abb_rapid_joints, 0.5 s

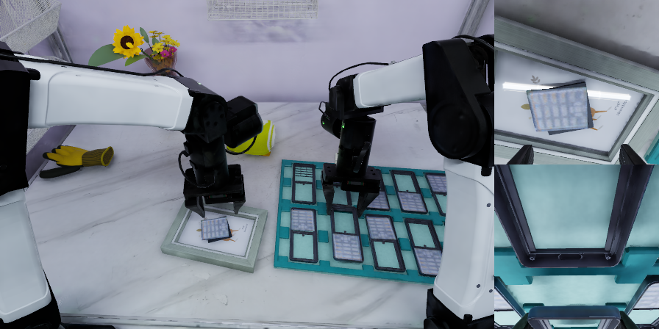R joints 16 114 80 -73 -7 20, 272 -204 42, -34 3 -94, -9 -100 0, 54. L joints -46 106 78 -60 0 -53, 238 52 75, 2 -3 -100, 12 -99 4, 60. Camera -148 -32 558, 73 5 -68, 5 -100 -2
T_ROB_R: MoveAbsJ [16.2,114.5,79.6,-73.3,-6.9,20.0], vmax, fine, tool0;
T_ROB_R: g_MoveTo 53.6;
T_ROB_L: MoveAbsJ [-46.0,105.7,78.3,-60.1,-0.1,-53.1], vmax, fine, tool0;
T_ROB_L: g_MoveTo 60.4;

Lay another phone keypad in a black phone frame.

T_ROB_R: g_MoveTo 39.7;
T_ROB_L: MoveAbsJ [-45.5,107.8,76.9,-59.7,-1.2,-55.4], vmax, fine, tool0;
T_ROB_L: g_MoveTo 59.8;
